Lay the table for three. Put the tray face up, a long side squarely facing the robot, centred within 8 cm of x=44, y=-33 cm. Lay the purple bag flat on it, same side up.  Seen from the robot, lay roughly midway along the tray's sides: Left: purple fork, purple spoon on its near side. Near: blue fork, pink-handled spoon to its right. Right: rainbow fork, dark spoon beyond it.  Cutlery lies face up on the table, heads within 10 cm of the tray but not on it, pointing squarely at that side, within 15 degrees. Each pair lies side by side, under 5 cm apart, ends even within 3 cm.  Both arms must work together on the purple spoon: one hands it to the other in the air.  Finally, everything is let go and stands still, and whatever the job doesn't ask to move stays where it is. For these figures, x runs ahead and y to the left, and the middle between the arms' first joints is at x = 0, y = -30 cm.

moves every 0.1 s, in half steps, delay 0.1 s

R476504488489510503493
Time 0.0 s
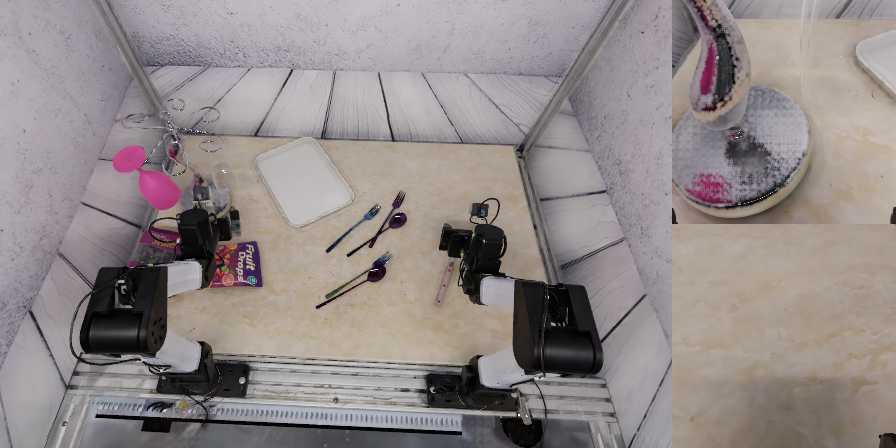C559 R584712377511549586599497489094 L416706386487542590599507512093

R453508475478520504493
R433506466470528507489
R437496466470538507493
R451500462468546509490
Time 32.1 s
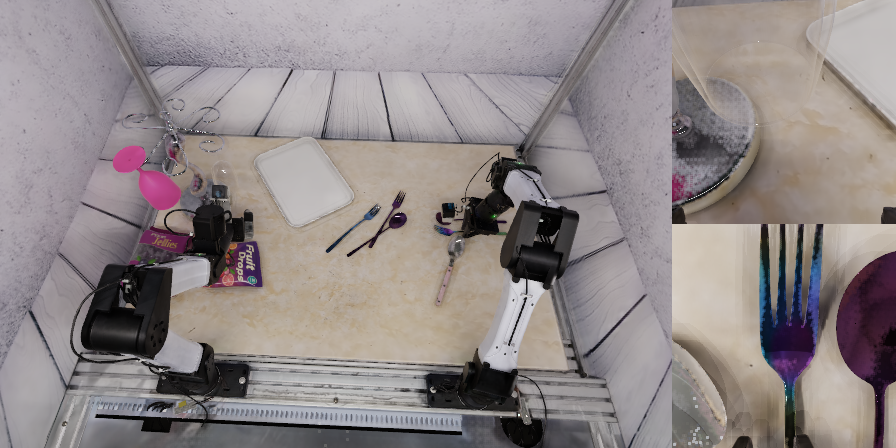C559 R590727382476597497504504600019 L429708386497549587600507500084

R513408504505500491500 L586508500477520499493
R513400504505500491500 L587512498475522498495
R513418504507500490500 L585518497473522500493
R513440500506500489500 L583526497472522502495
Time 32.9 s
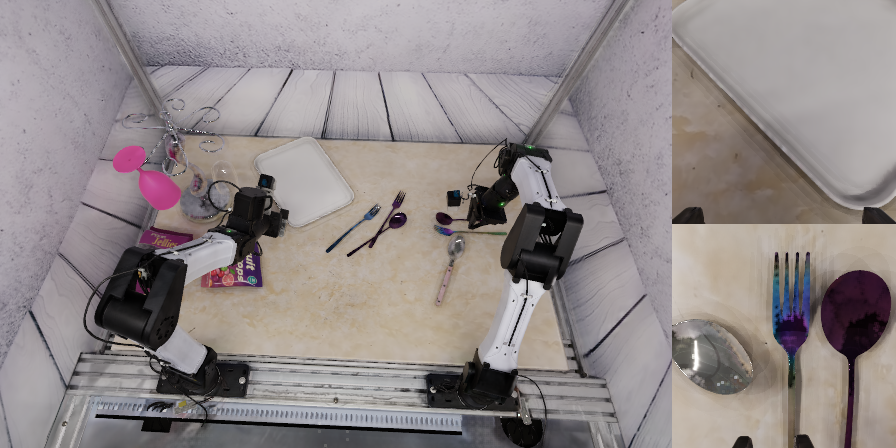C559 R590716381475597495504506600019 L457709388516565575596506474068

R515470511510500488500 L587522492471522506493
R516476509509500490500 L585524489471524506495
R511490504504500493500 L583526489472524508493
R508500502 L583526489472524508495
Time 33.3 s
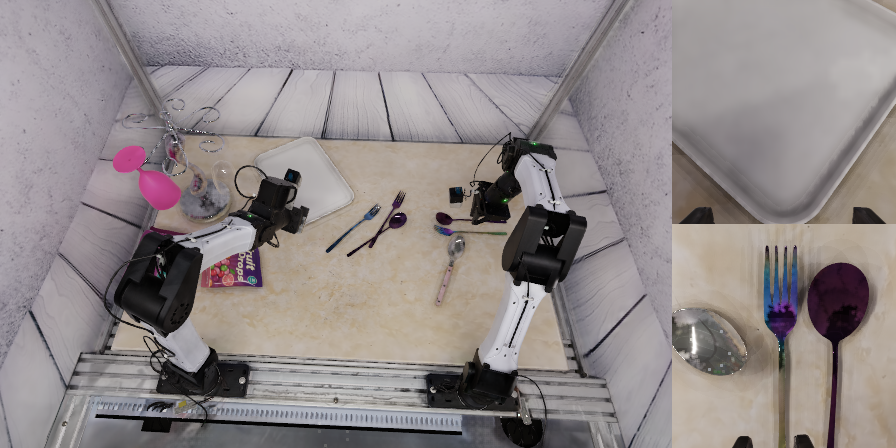C559 R591711383478598499504502600019 L471710389523572565592504462059

R503508503 L584526487472524510493
R501508503 L584526487473526512495
R499508504 L582526486473526512493
R499508504 L581528484472528514495
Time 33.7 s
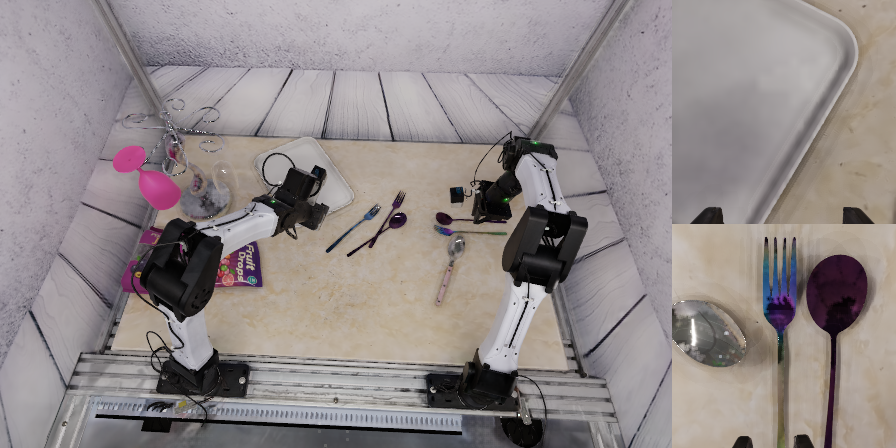C559 R592711383480598499504501600019 L485711390528579555587503451050

R499506502 L579530483472528516493
R500506500 L579530481474528517495
R498506499 L578536479474528517493
R498506499 L575540475473528519495
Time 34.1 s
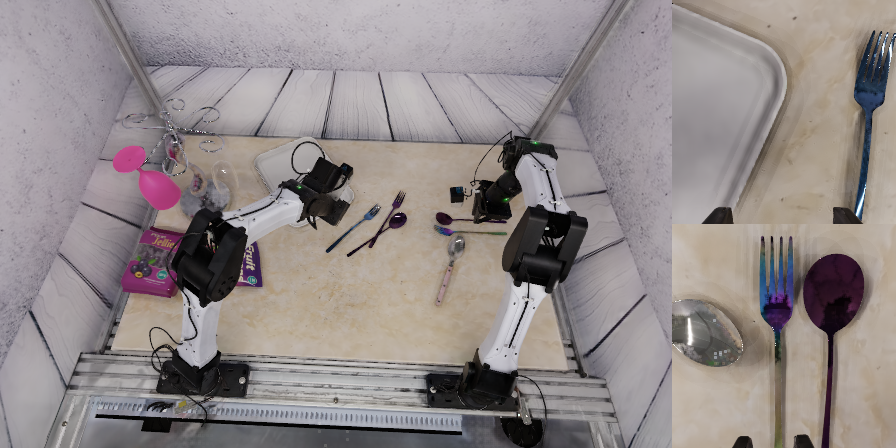C559 R592711383480598500504501600019 L500712392531584544580502440042

R498506499 L567554475473526519494
R500506500 L554562475475524519500
R498506499 L530556472478518516500
R498506499 L510558474483512514500
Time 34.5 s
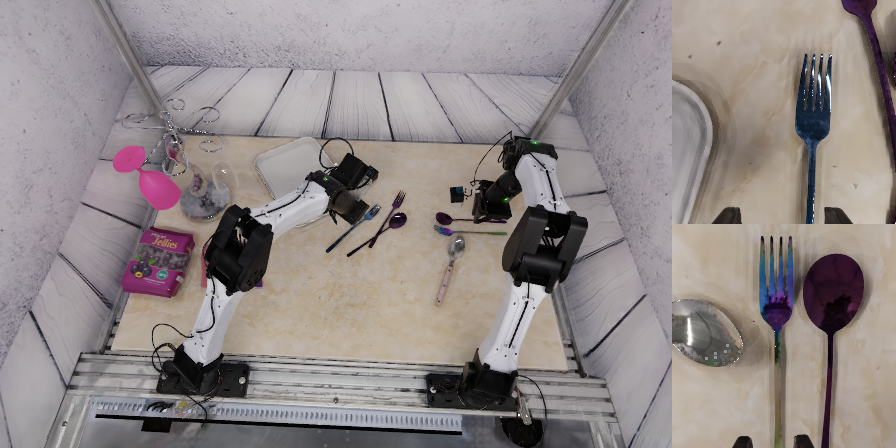C559 R592711383480598500504501600019 L512717392530589534572502431035

R498506499 L496554478487506508500
R500506500 L498550485492504506500
R500504500 L498552487492504504500
L498556487492504504500
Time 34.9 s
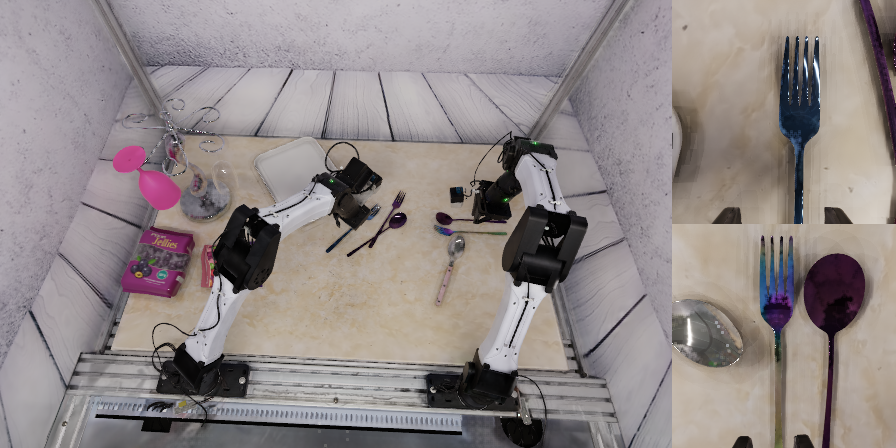C559 R592711383480598500504501600019 L513722390529591530571501429035

L498550487492504504500
L500546487492504504500
L500544487494504505500
L498542487494504505500
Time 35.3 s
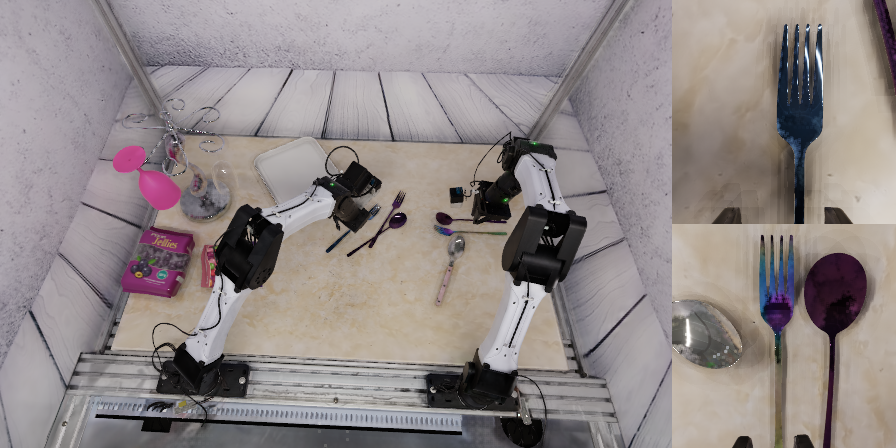C559 R592712383480598499504501600019 L513725390529591530571501429035

L496544486492504504500
L496546486492504504500
L498542487492504504500
L496538486492504504500
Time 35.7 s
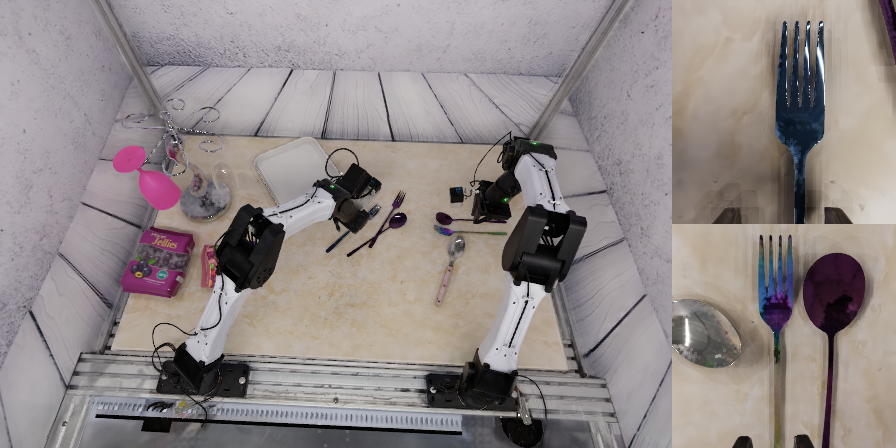C559 R592711383480598500504501600019 L513727390529591530571501429035

L496534486492504504500
L496530486492504504500
L496530486492502506500
L494530486492502506500
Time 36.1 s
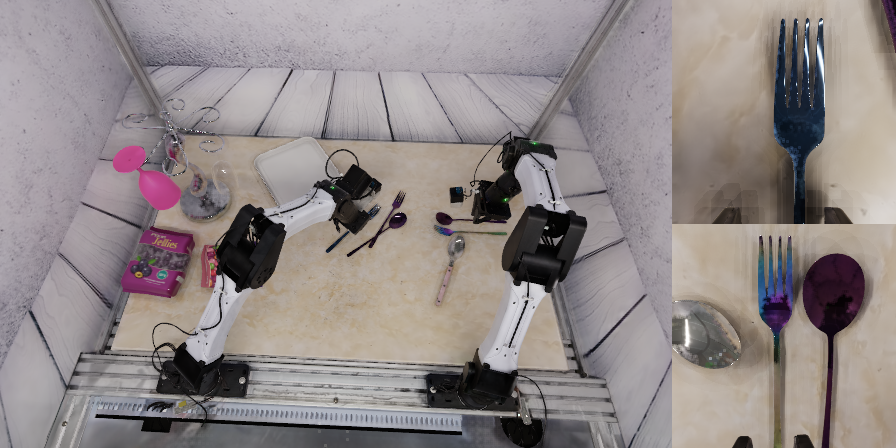C559 R592711383480598500504501600019 L513728390529591530570501429035

L496528486494502505500
L495518488494502505500
L497512489
L497512489
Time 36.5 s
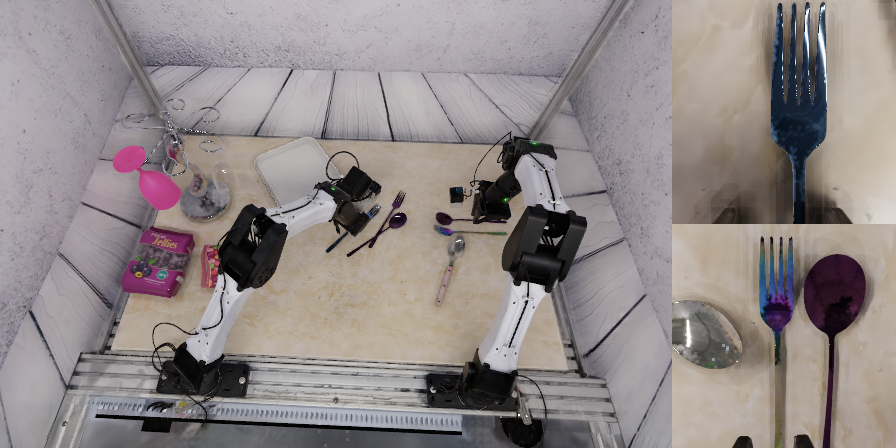C559 R592711383480598499504501600019 L513730390528591529570501429035

L497512489495502503465
L497512489495502503465
L497512489495502503486
L497512489
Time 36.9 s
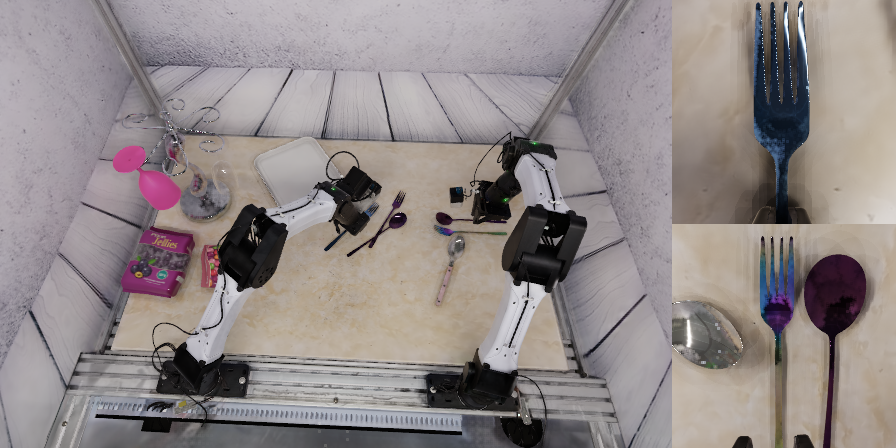C559 R592711383480598499504502600019 L513730390528591529570501428004

L497510489
L497512489
L497488489
L497464489
L499440491
L500418494
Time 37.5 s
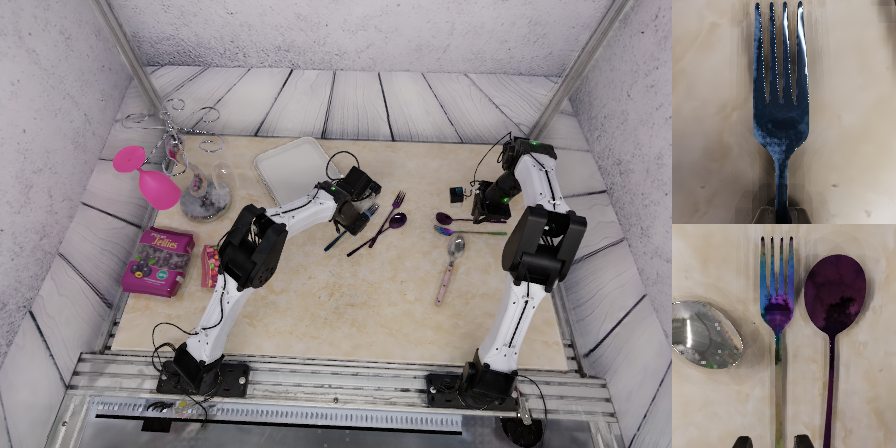C559 R592711383480598499504502600019 L513729389527592527569501428004

L502396501
L506376508506498495497
L507380485508488494497
L508392463508478494497
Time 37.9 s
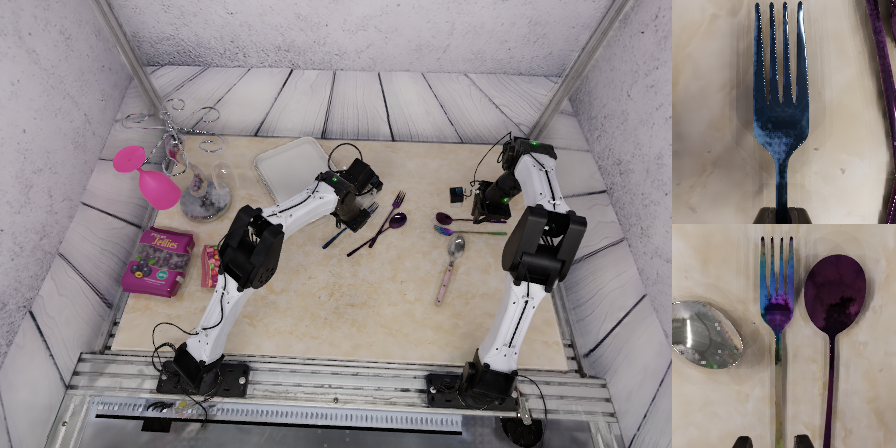C559 R592711383480598499504502600019 L512722387525594523569499428004

L505414437510468495497
L506422428513460493497
L505432437515454492497
L507436450518448489497
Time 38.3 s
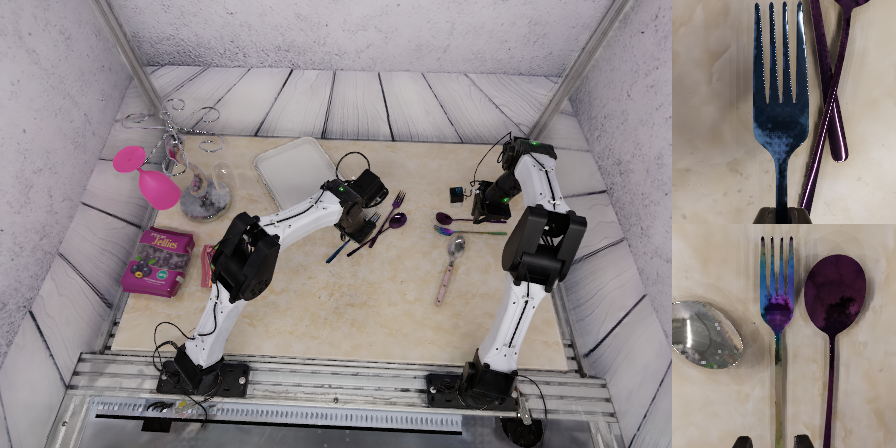C559 R592711383480598499504502600019 L513719373519596521575499434004

L507442458521446488497
L506446456521446488497
L506446454521446488497
L508444454521446486497
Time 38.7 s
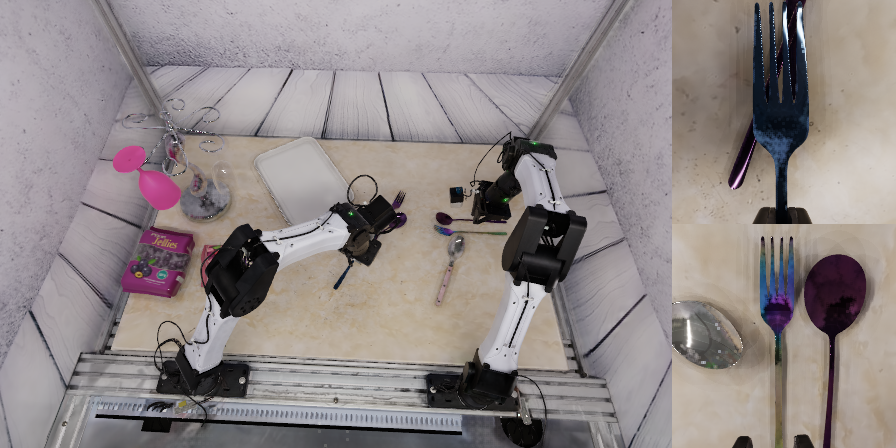C559 R592711383480598499504502600019 L514720359512596525586503449004

L508446454521444486497
L506450454521444486497
L503456451521444488497
L499460449518446489497
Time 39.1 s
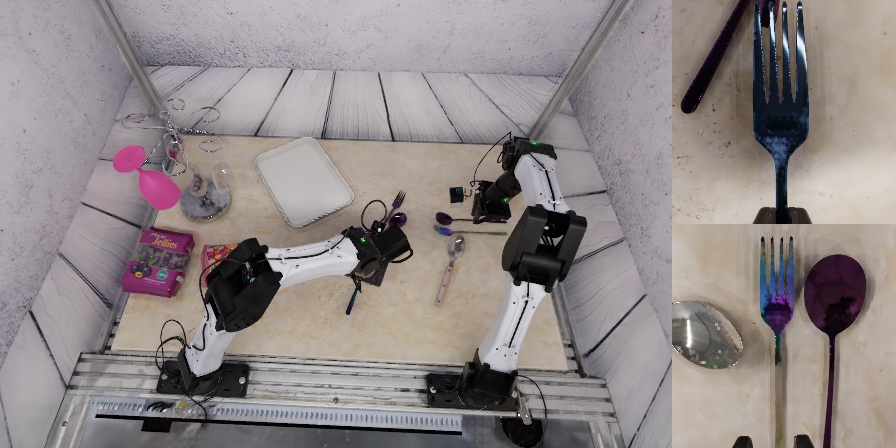C559 R592711383480598499504502600019 L516720347506595530594504467004

L497472455518448489497
L494478467518452489497
L493478483516460490497
L493484502516470490497
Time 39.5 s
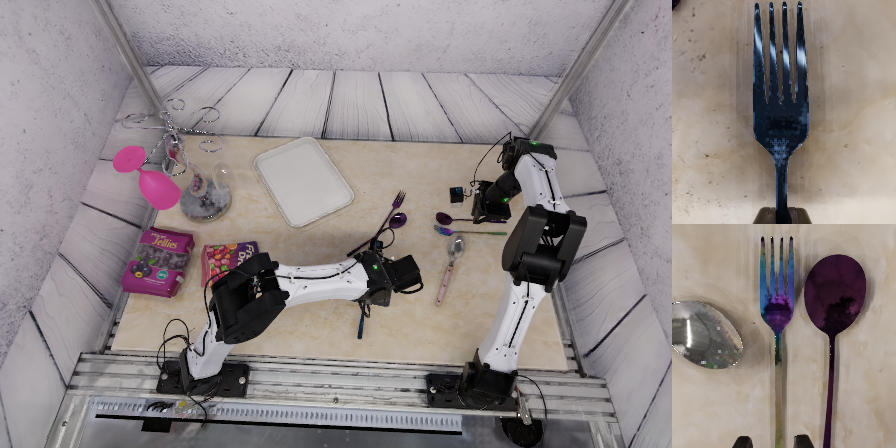C559 R592711383480598499504502600019 L517723335501594533599504484004

L495490515515478492497
L493498521514484494497
L499498523514488494497
L502498521514490494497
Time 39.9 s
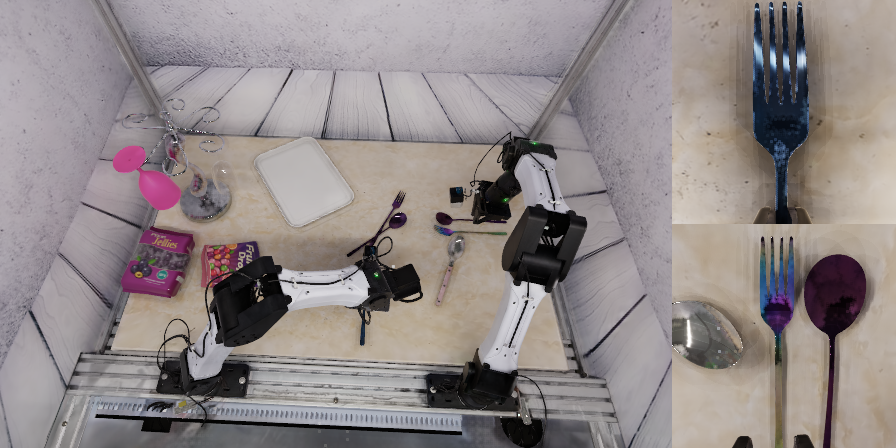C559 R592711383480598499504502600019 L516725334499594534600503492004

L502500521514492494497
L502496521512492495497
L504496520512494495497
L504496520512494495497
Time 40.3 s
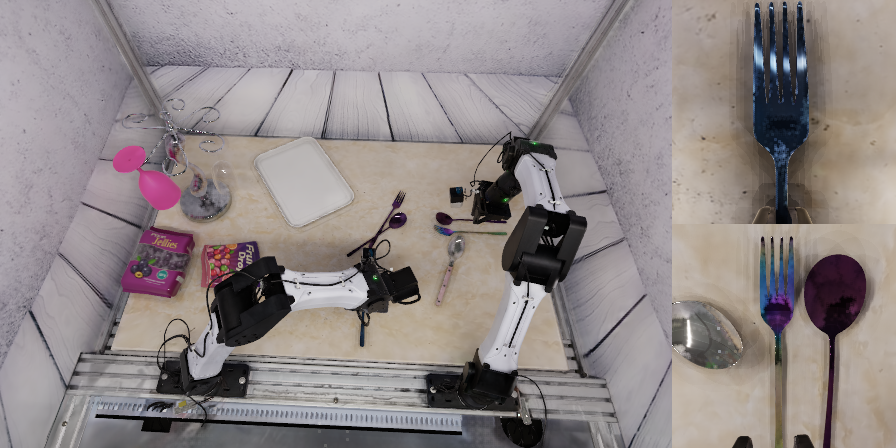C559 R592711383480598499504502600019 L516728334500594535600503493004

L502494520512494495497
L502490520511494497497
L500488519511494497497
L498488518511494497497
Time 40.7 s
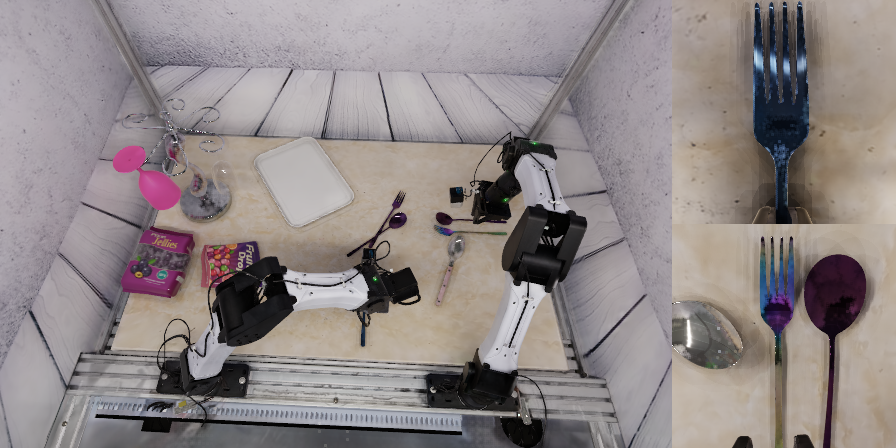C559 R592711383480598499504502600019 L517729334501593535600502493004

L499488516511494499497
L499488516511494499497
L500486515509494499497
L500488513507496498497
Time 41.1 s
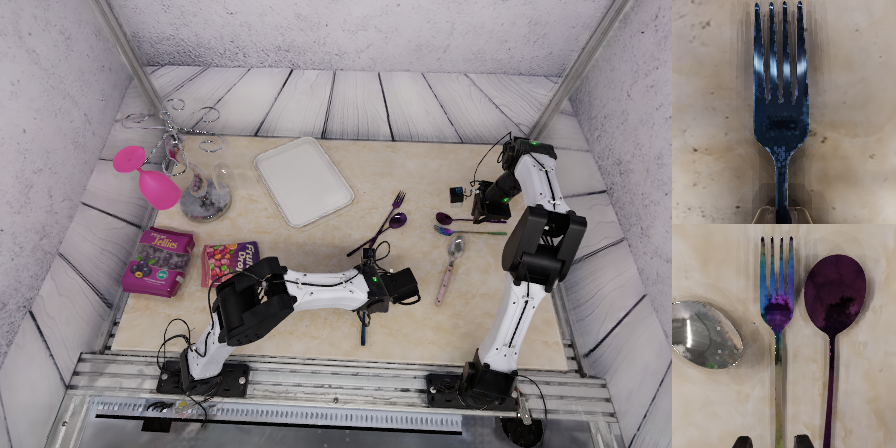C559 R592711383480598499504502600019 L516729335500593537600502495004

L501490509
L502490507
L503492505
L503492503
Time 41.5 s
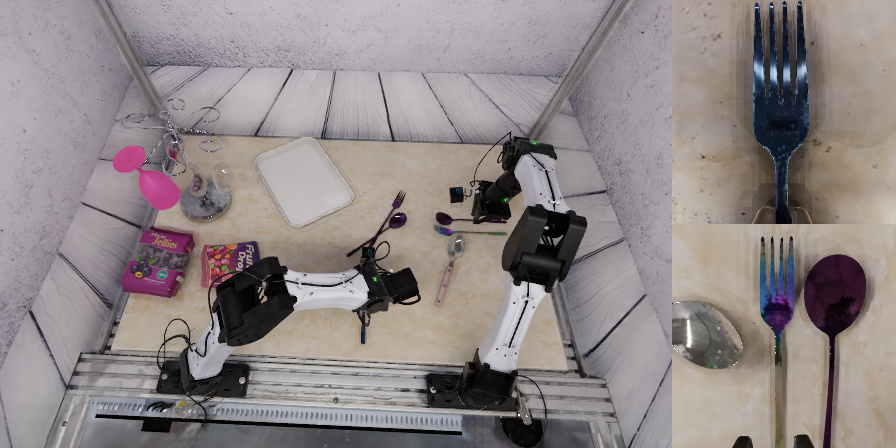C559 R592711383480598499504502600019 L516729336499592540600503496004

L504492501
L504492499
L504492499
L504492499
L504494501
L504494501
L504494501
L504494499
L504494499
L502494501
L502494501
L502494501
L503496499
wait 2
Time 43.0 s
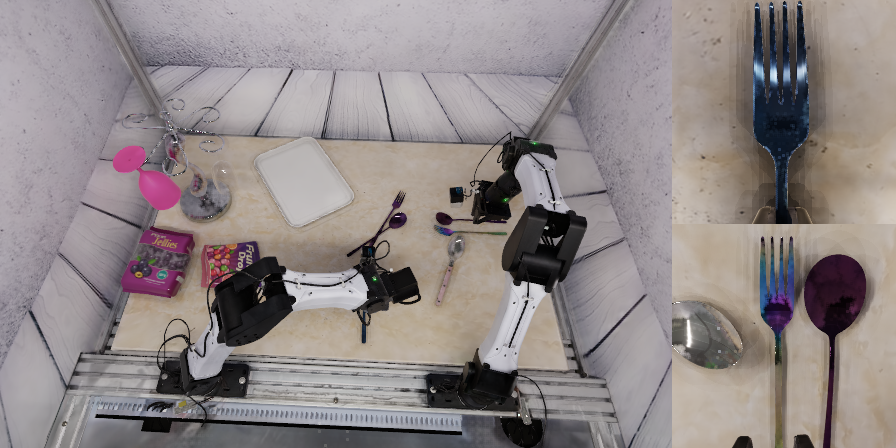C559 R592711383480598499504501600019 L516728336500592540600502496004

hold
R480502496501516504500 L500506500
R463504492501532509500 L500512500
R447504489503546511500 L500512500500500500516
R439492495507552511500 L499512497499500502516
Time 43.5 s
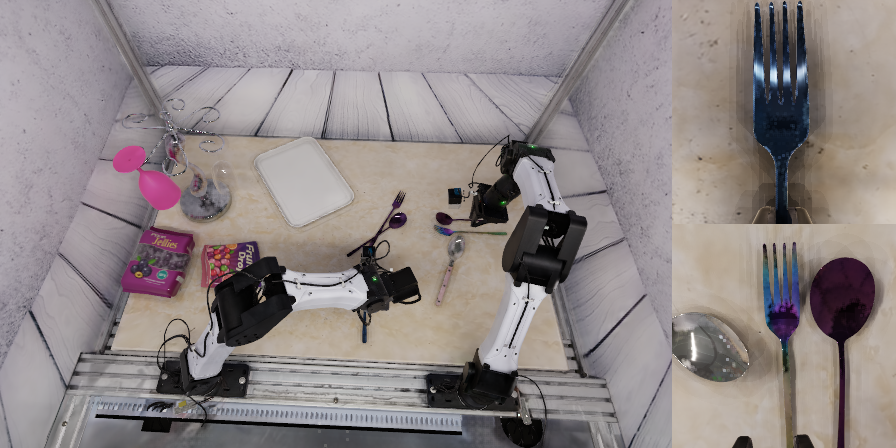C559 R590714381478597498511504599019 L517728336501592540600501496005

R435484507512556510500 L495484496499500504512
R438484510513558512500 L493456496
R440490510513560512500 L492430498
R441494509513560512500 L490412499
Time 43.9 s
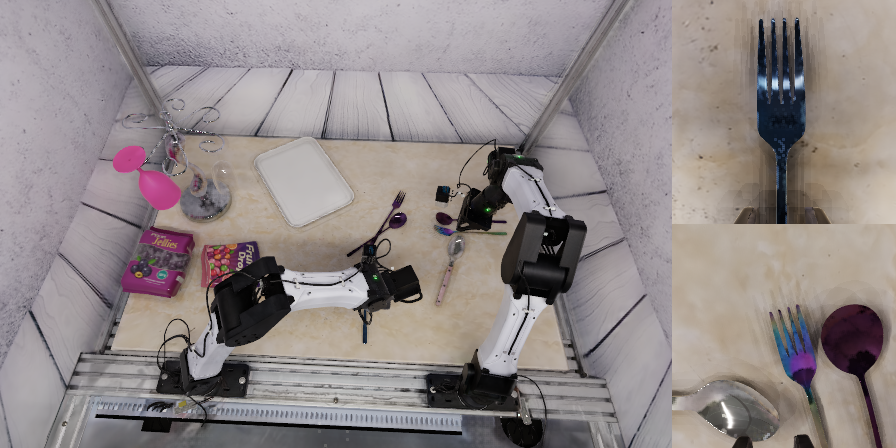C559 R580713378474597505535504594019 L518724337501591540600500496019

R440494510515562513500 L460426500494500505500
R439492512517562512500 L430448501491502510500
R441490515519562512505 L405478501486504512500
R442488517519562512505 L391500505483504514500
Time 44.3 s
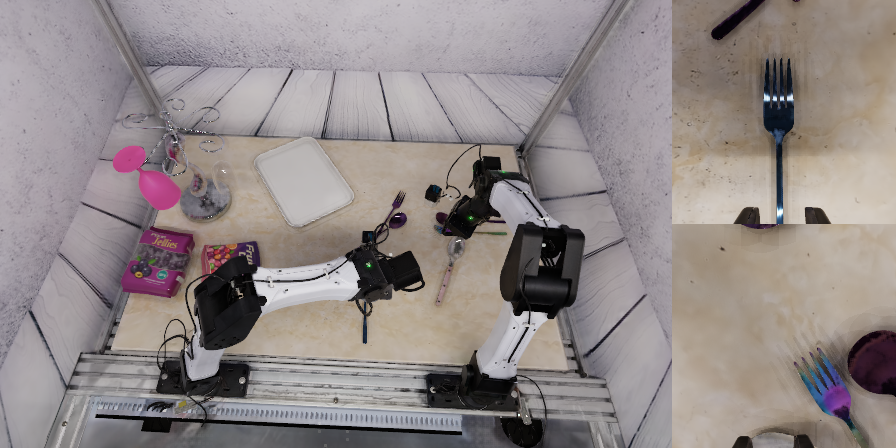C559 R571715375473595514558504581020 L516709337506591541600496496019

R446488519520562510500 L389518505483506514500
R448490519520564509500 L396520503482508511500
R452490518521564507500 L405520501482510509505
R454490519523566505500 L411516503484510505505
